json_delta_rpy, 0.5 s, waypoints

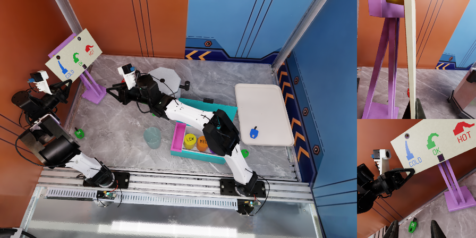R 320 277 265, 26 96 -9, 82 -27 -50, 35. L 355 480 245, 91 -40 -1, -38 -86 33, 3. Camera -141 -9 913, 46 1 -89, 6 -100 2

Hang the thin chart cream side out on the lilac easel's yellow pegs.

{"right": {"position": {"x": 0.1, "y": 0.0, "z": 0.1}, "grip": 0.39}, "left": {"position": {"x": 4.4, "y": 8.9, "z": -0.4}, "rotation": {"roll": 0.2, "pitch": -0.1, "yaw": 0.2}, "grip": 0.00}}
